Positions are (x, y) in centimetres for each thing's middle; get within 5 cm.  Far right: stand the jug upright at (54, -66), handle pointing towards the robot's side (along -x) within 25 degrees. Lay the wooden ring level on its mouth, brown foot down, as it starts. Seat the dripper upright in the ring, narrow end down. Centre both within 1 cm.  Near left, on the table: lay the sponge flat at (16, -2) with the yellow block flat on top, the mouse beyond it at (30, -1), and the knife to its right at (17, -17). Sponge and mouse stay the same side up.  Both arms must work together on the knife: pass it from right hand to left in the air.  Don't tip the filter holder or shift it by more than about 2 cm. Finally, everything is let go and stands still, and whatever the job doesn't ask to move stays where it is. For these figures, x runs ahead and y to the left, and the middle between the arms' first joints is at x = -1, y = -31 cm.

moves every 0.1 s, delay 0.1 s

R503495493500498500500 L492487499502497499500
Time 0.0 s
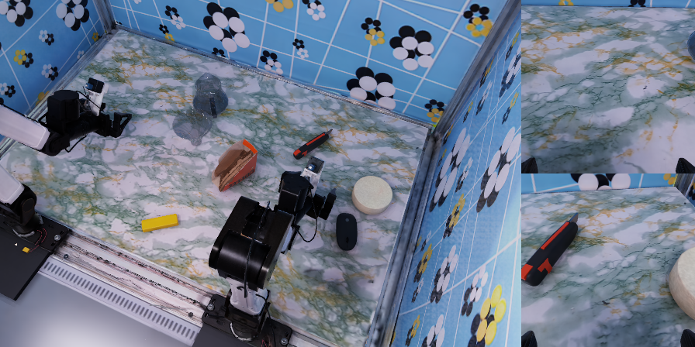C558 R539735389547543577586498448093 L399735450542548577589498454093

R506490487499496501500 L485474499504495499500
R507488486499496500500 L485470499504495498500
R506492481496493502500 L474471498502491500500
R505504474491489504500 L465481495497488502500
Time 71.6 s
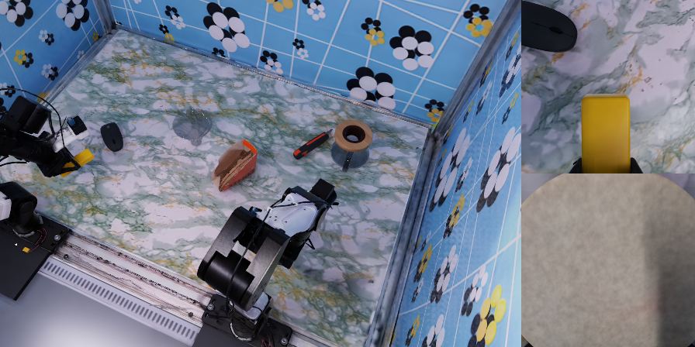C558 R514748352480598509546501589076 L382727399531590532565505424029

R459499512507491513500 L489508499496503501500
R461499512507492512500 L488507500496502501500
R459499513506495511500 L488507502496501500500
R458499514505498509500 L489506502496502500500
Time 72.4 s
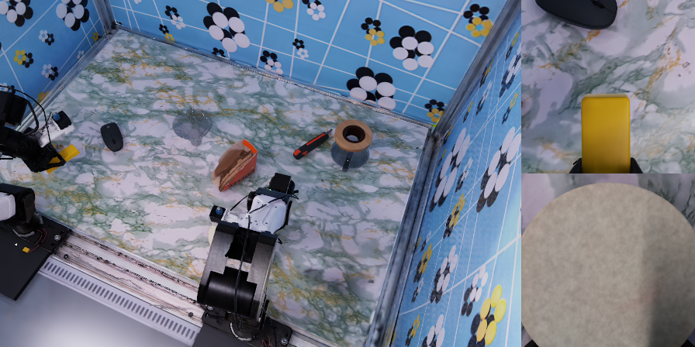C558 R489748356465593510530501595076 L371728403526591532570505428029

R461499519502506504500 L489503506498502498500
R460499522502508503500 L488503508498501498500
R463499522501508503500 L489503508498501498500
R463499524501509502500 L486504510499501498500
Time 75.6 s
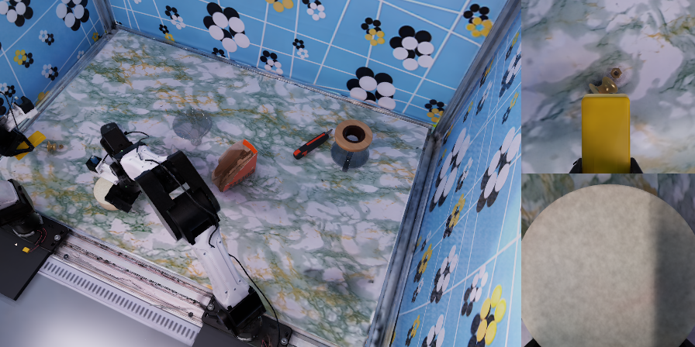C558 R413748389465593513538502592076 L346734417524591534580502440029

R470502516502502501500
R470502516502502502500
R470502517502502502500
R470502516502502501500
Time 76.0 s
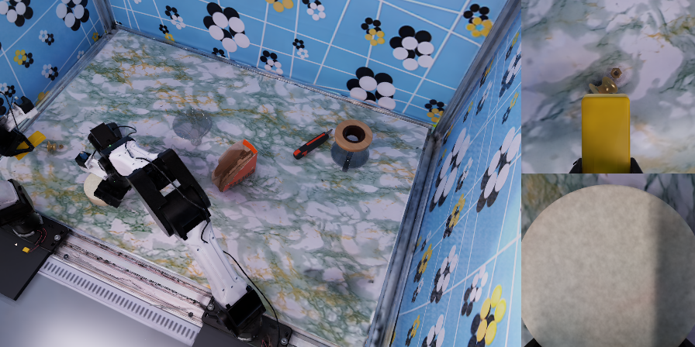C558 R405748392464593513538502592076 L346734417524591534580502440029

R469502516503502501500
R469502515502502501500
R470502514502502501500
R471503515502502501500
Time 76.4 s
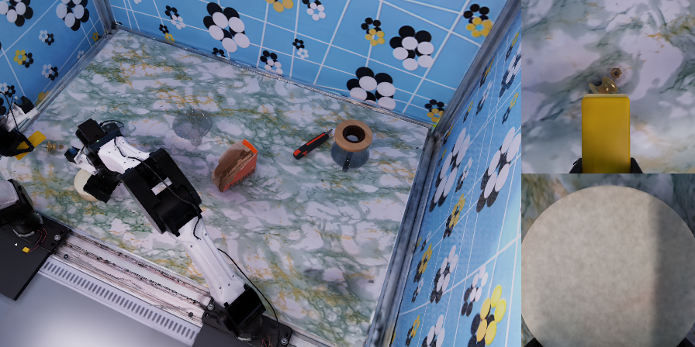C558 R398747396464592513538501592076 L346734417524591534580502440029

R478504511502502501500
R480504510
R481504509
R479503511502502502500
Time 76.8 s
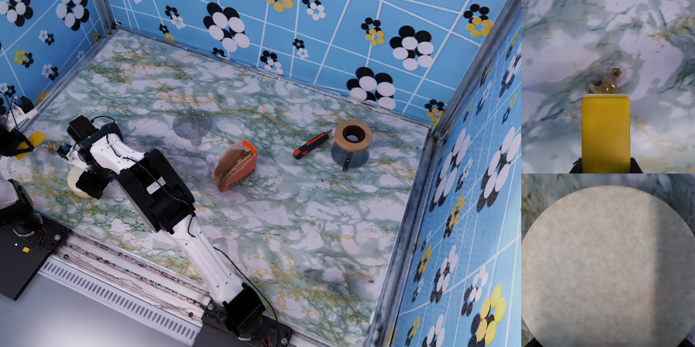C558 R394748398465593513538501592076 L346734417524591534580502440029

R480504509502502502500
R481504508502502502500
R481504508502502502500
R481504509502501502500
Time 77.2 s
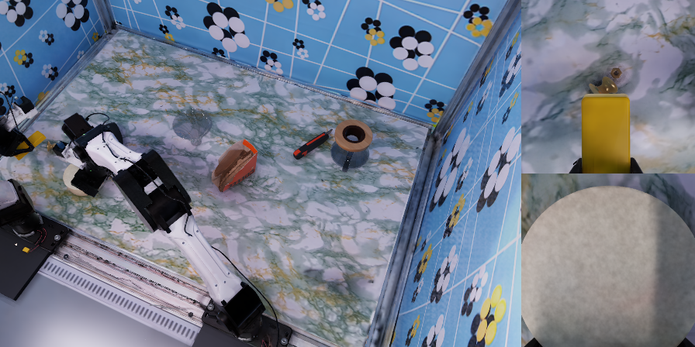C558 R391748399465593513539502592076 L346734417524591534580502440029

R482503509502501502500
R485504507502501501500
R488504505502502501500
R489504504502502502500
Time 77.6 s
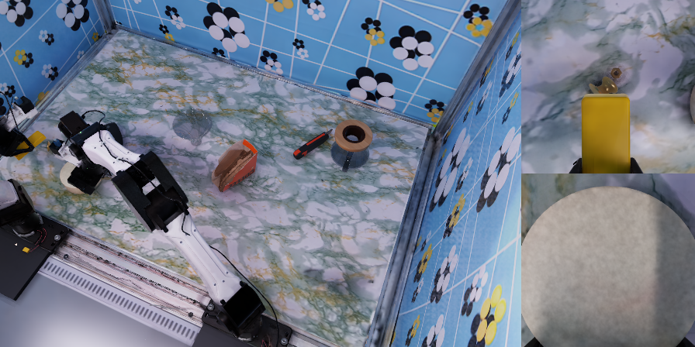C558 R389747400465593513538502592076 L346734417524591534580502440029

R489504505503501502500
R489504505503501502500
R489504506503501502500
R489503506503501502500
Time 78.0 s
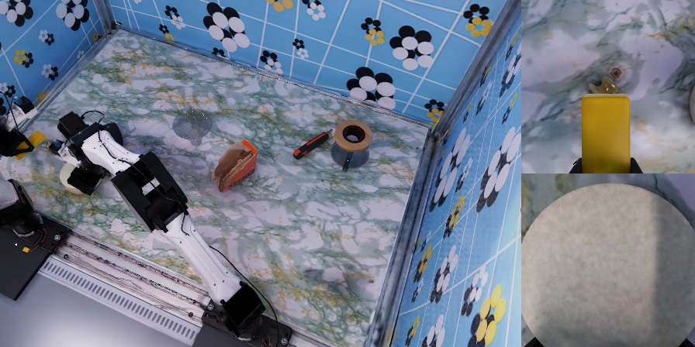C558 R389748400466593513539502592076 L346734417524591534580502440029

R491501506503501503500
R494498505502501502500
R497497504
R499498502
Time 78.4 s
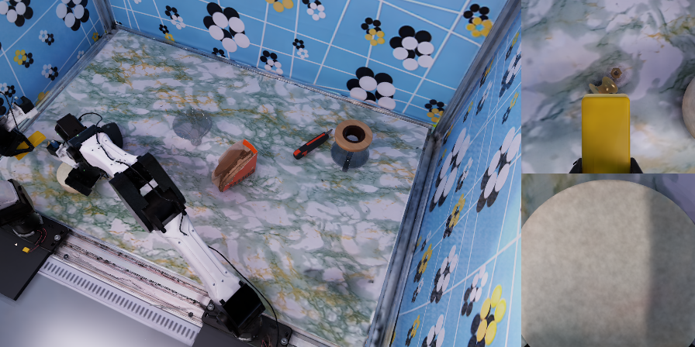C558 R386749401464592515540500592076 L346734417524591534580502440029

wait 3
R505487498500500501500
R509475497
R515463496501500501500
R520452494502500502500
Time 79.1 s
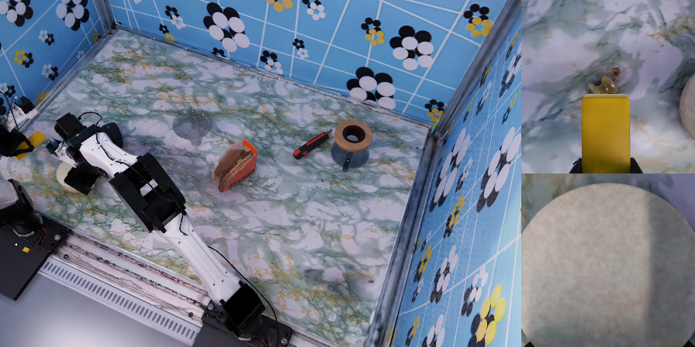C558 R386748401464592515540500592076 L346734417524591534580502440029

R528445498502505502500
R535445505502511503500
R532461507501510502500
R537472508500513500500
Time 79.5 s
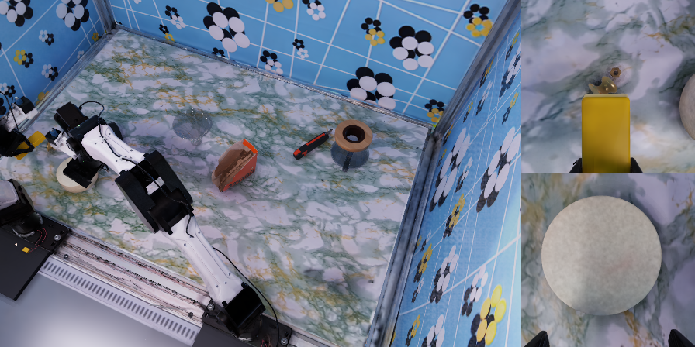C558 R391735401462590519544499590076 L346734417524591534580502440029

R540476508499515500500
R540476507498516500500
R543467512500518501500
R544463513501519501500
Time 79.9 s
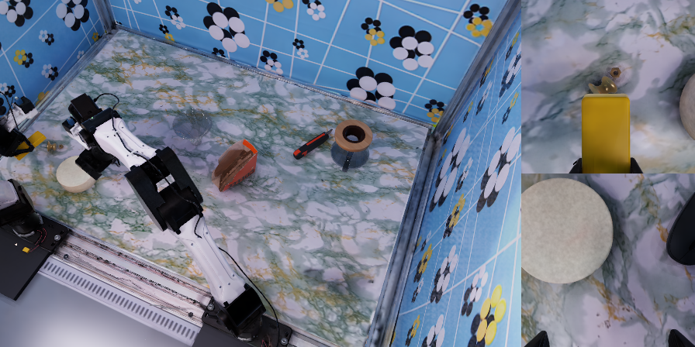C558 R401732405465591523556500583076 L346734417524591534580502440029

R543466510500518501500
R544467509500518501500
R545469508500518500500
R544471506500518500500
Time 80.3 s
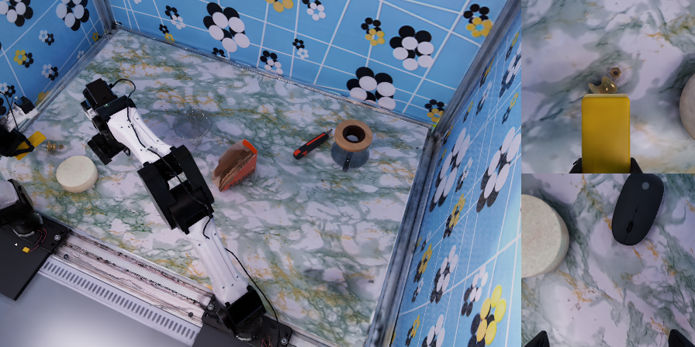C558 R412723410469590531570500572076 L346734417524591534580502440029

R546470506500518500500
R548471505500519500500
R546473504500518500500
R548475504500518500494
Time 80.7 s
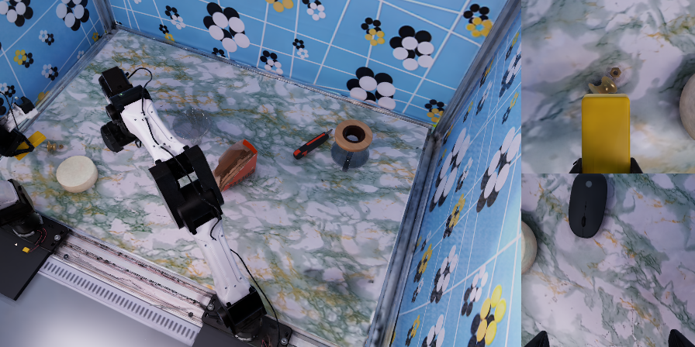C558 R423717415474590536581500558076 L346734417524591534580502440029

R549476503500519500494
R546478501500517500500
R548479501500518500500
R550480500501519500500
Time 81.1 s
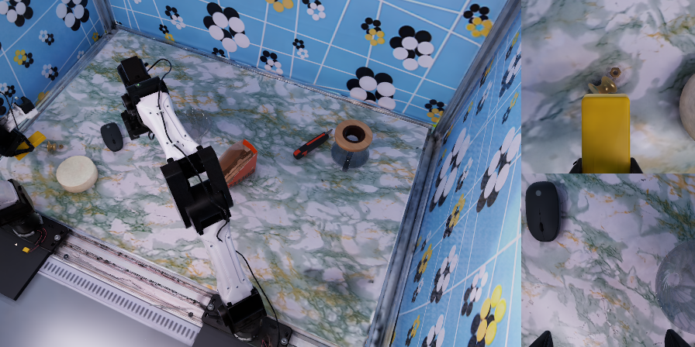C558 R436712418480589541590501543071 L346734417524591534580502440029

R548482499501518500500
R550483498501518500495
R551484498501518500495
R548485497501517500500
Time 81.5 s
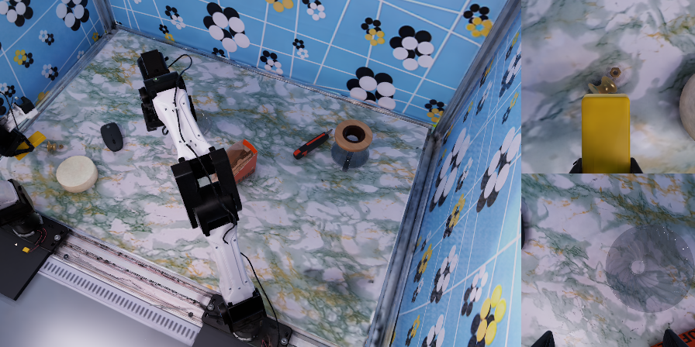C558 R449709420487589544597501526068 L346734417524591534580502440029

R550487497501518499500 L506497498501500501500
R550489496502518499500 L511495496503500502500
R549490495501518499500 L515493495504500502500
R551490495502518499495 L521494493503499501500
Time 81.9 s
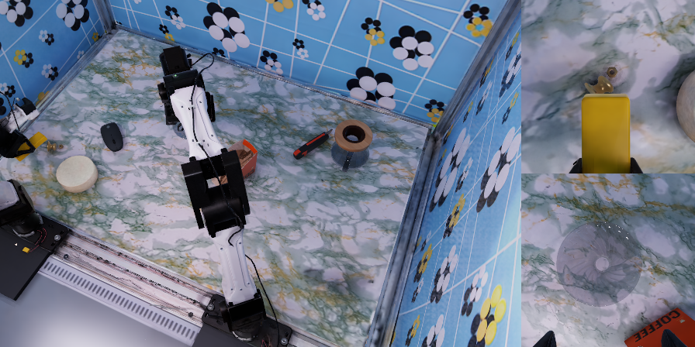C558 R462708422495589546600501509067 L347733416523591535580503440029

R551489497503519500495 L526497491
R549490495503518500500 L527500489
R549492496504518499500 L526501488498496498500
R549493497504519499500 L525501488498495498500
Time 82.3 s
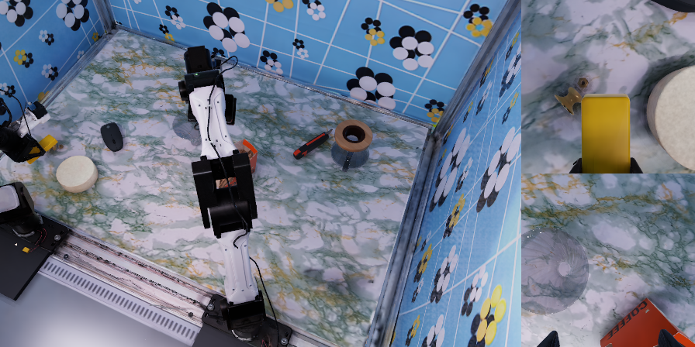C558 R478709422505589545599500488063 L357733412523590537578506438029

R545494497504517499500 L522501490497495498500
R546496497505518499495 L521501491498495499500
R547500496505519499495 L520500492498494499500
R541499495505518499500 L517500493499494500500
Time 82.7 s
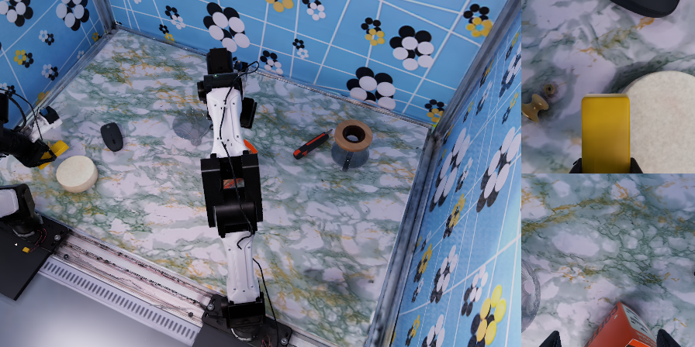C558 R490711422512589544596500473060 L364733408524591534577503437029

R541501496506519498500 L516499494499494500500
R542504496506519498500 L515500495499493500500
R538504495505518498500 L514500496500494500500
R540507495505519498500 L512501497500493500500
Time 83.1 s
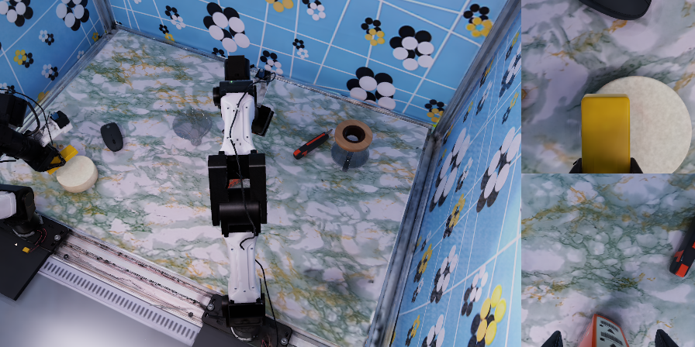C558 R502717421522588541589500455058 L371734404524592531577502436029

R540511496506520497500 L511501499501493500500
R536515494504518497500 L509501500502494499500
R536520493504519497494 L507504503503494499500
R536524494503519497494 L506506506504495499500
